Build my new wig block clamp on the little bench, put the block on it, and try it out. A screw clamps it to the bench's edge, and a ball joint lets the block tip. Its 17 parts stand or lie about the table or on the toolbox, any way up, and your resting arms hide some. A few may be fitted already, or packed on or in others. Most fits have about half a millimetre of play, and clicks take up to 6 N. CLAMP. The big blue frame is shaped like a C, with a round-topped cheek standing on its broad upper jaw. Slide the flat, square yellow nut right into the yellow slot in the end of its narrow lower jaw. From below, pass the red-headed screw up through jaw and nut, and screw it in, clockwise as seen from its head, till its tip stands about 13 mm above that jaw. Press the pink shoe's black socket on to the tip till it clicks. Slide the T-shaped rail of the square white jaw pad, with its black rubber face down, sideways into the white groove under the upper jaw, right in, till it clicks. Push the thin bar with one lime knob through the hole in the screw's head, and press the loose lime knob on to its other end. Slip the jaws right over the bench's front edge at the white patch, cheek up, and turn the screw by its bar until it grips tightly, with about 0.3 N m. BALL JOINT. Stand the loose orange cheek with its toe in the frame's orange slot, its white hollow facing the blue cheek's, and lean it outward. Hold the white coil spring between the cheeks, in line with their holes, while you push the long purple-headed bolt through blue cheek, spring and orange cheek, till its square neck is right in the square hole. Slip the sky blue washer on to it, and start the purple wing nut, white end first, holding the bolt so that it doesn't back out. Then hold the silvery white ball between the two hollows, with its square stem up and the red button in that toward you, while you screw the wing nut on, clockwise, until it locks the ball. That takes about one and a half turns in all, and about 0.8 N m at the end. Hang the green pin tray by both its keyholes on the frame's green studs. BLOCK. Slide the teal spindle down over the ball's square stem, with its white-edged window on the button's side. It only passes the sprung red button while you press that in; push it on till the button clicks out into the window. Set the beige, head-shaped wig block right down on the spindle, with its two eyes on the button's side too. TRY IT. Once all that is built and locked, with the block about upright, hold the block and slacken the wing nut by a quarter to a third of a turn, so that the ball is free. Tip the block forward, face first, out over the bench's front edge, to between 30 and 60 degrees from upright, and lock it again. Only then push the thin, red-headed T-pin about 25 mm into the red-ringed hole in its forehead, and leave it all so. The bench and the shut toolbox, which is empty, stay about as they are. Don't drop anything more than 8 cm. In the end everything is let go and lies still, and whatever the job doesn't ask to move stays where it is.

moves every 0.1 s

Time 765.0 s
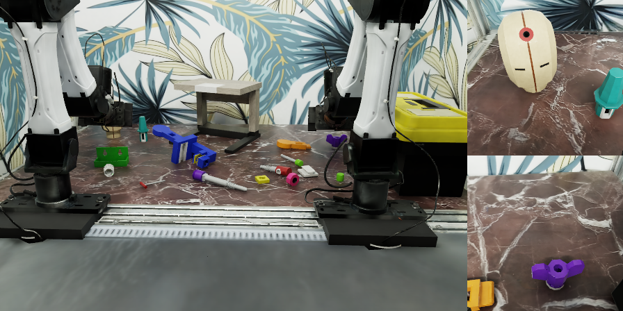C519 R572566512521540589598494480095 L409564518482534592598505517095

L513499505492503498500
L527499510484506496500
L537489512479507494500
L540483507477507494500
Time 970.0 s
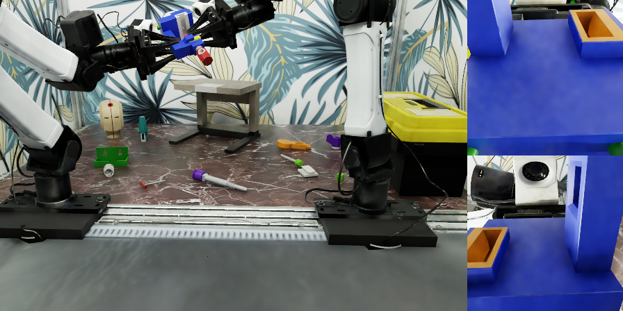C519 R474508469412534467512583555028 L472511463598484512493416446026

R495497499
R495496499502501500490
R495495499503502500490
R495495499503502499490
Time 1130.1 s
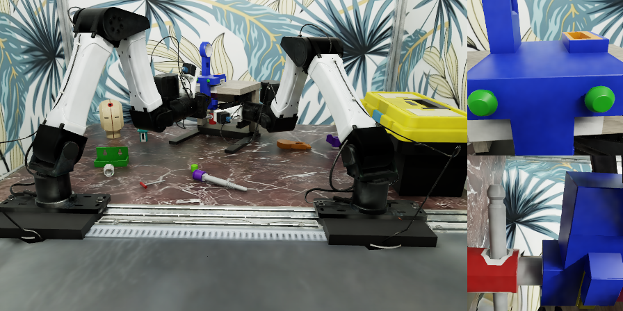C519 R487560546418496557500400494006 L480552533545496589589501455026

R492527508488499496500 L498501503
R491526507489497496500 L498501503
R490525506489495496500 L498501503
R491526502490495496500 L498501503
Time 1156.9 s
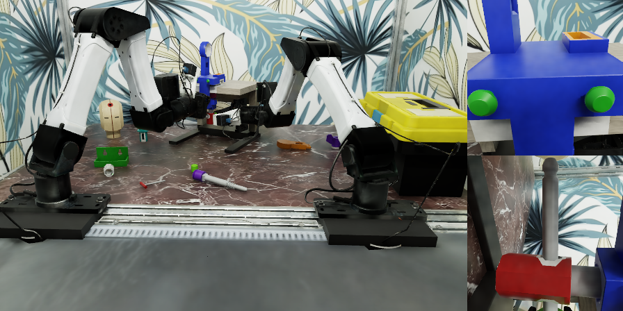C519 R484568547413510547493401509017 L479552534543496590590503457026

R504500518505503500500 L501501501498501497490
R504500519505503500500 L501501502498501497490
R503499519505503500500 L501501502498501497490
R502498518505503500500 L501501501498501497490
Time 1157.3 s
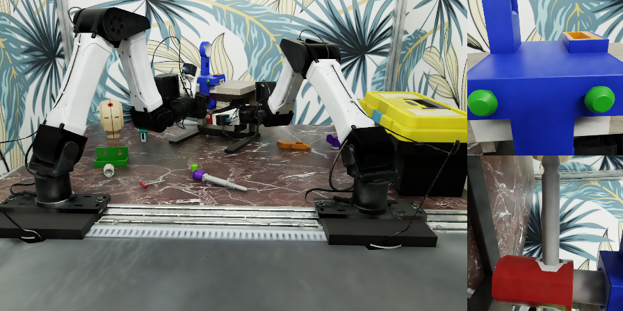C519 R482568548411510545493401508017 L479552534543496590590504457026

R503498518505504500500 L501501501497501497490
R505498516505505501500 L501501502497501496490
R506498516505505501500 L501501501497501496490
R506498516506506501500 L501501501497501496490
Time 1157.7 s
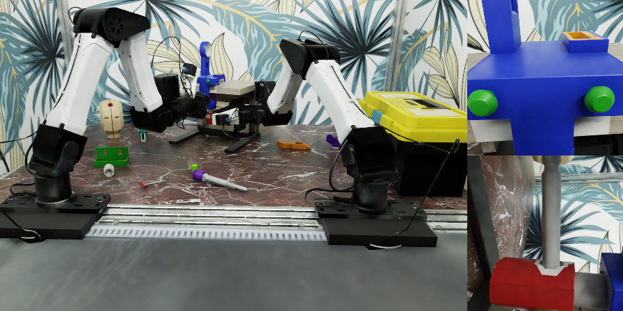C519 R482568548411510544493401508017 L479552534543496590590504457026

R506498515506506501500 L501501501497501496490
R507498515505506501500 L502501501497502496490
R507498514505505500500 L502501501497501497490
R507498512504506500500 L501501501497501497490
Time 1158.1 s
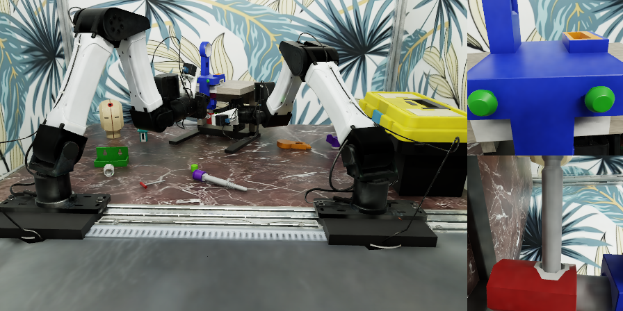C519 R481568549410509543494400506017 L479552534543496590590504457026

R507498511503506500500 L501501501497501497490
R507499509502505500500 L502501501498501497490
R507499507501504500500 L502501501498501497490
R505499504 L501501501498501497490
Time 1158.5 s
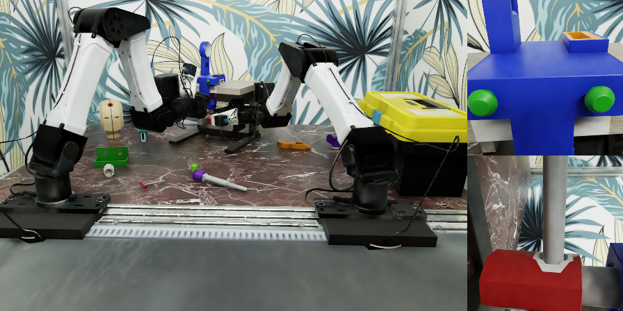C519 R482568551412508547494400504017 L479552534543496590590504457026

R502499501 L502501501498501497490
L502501501498501497490
L501501501498501497490
R500500498 L501501501498501497490
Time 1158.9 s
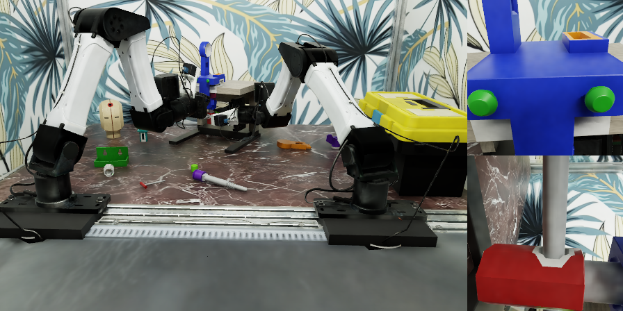C519 R482568552413508549493400504017 L479552534543496590590503457026

R500499498 L502501501498501497490
R500499498 L502501501498501497490
R500499498 L501501501498501497490
R500499498 L502501501498501497490
R500499498 L502501501498501497490
L501501501498501497490
R504497499501502501500 L501501501498501497490
R508494499503506502500 L501501501498501498490
R510495497503508502500 L501501501498501498490
R510496496501508502500 L502501501498501498490
R508497496499507501500 L501501501
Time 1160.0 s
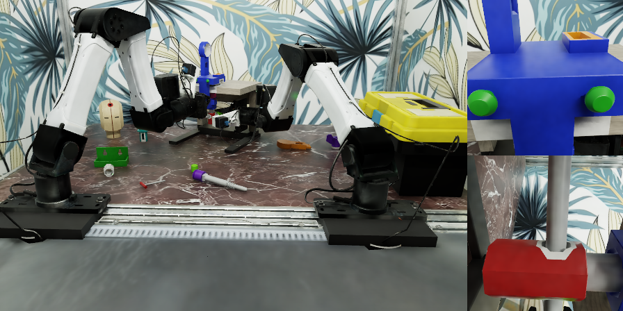C519 R484568551415504553495400500017 L479552534543496590590501457026

R508498495498506501500
R508499494497506501500 L501501501
R507499494497506501500 L501501501
R505499495496505500500 L501501501
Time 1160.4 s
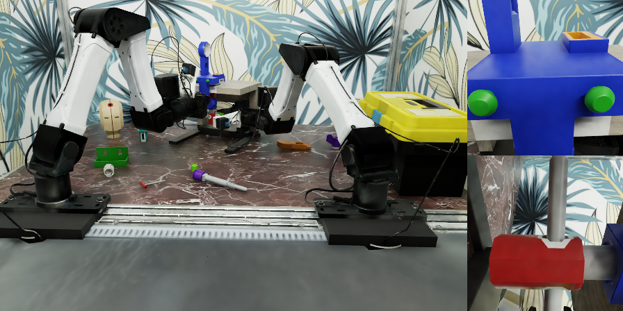C519 R486568550418503557496400500017 L479552534543496590590501457026

R503499497496503500500 L501501501
R502499497496502500500 L501501501
R502498498497502500500 L501501501
R502499498497502500500 L501501501
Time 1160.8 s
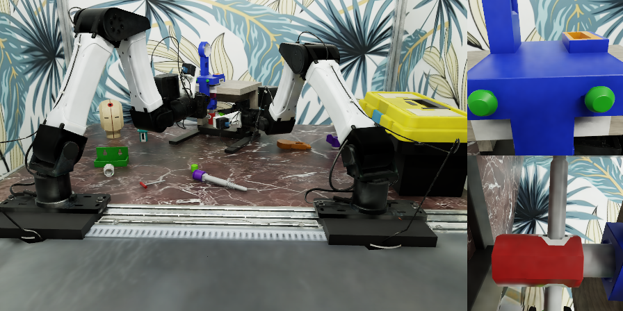C519 R487568550418503558496400500017 L479552534543496590590501457026

R501499498497502500500 L501501501
L501501501
L501501501
hold
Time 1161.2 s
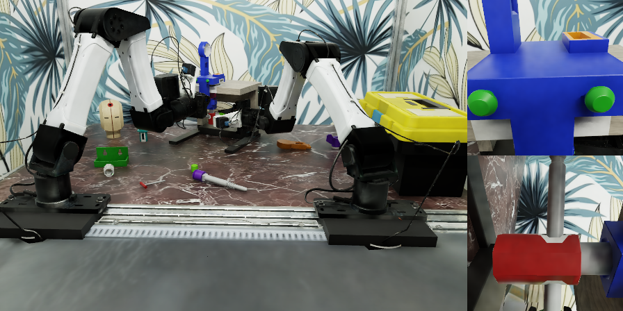C519 R487568550419505559496400503017 L479552534543496590590501457026

L501501501
R499498500 L501501501
R499498500
R500498500 L501501501
R500498501 L501501501
R500498501 L501501501
R500498500501500500514 L501501501
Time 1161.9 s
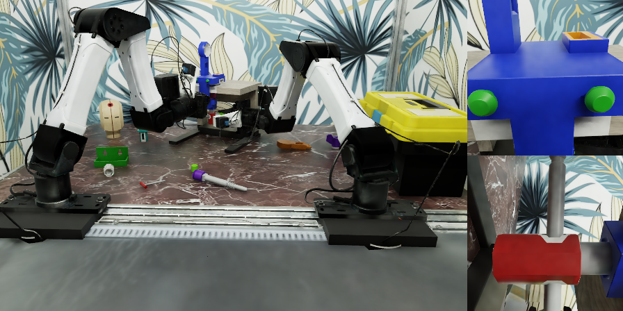C519 R487568550419505559496400504020 L479552534543496590590501457026

R500498500501500500512
R499497500501499500505
R499496499 L501501501
R498496499 L501501501
R498496499 L501501501
R499496500 L501501501
R499496500
R499496500
R499496500
R499496500 L501501501
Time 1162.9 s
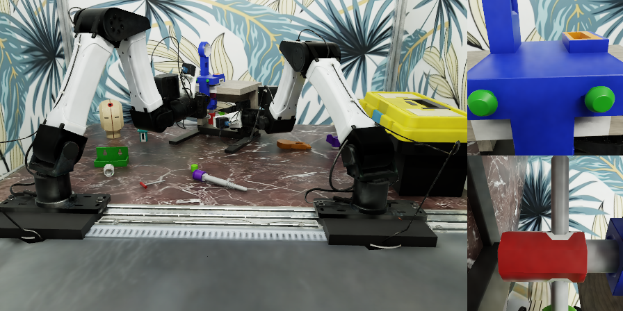C519 R487569550420506559496400504029 L479552534543496590590501457026

R499496500 L501501501
R499496501 L501501501
R500496501 L501501501
R500497501
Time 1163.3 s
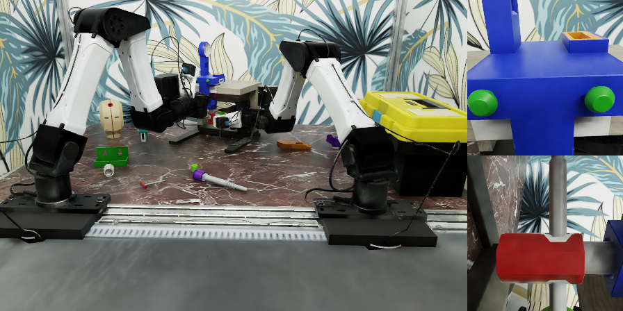C519 R487569550419506559496400504029 L479552534543496590590501457026

R500497501 L501501501
R500498501 L501501501
hold
L501501501
